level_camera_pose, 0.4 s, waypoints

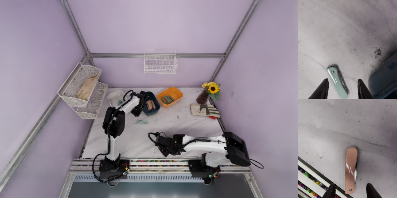R 104 825 219, -17 96 20, 76 0 66, 42. L -102 809 491, -15 98 10, 48 -1 88, 41. Camera 885, 0 78 63, 100 0 0
R526706305483596520576500566042 L475702373485598510548499588041

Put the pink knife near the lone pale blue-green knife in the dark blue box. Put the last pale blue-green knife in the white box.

R527706305482596523577499564042 L485706363484598507519496598042
